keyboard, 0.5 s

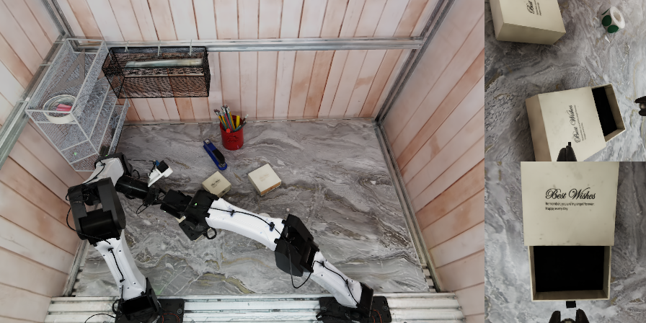R -162 887 343, -16 97 21, 74 -2 67, 12. L -265 885 438, 82 58 -6, 37 -59 -71, 0. Camera 968, -2 83 56, 100 2 0

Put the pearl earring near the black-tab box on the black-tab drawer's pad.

R> a7 f16 w1 x2
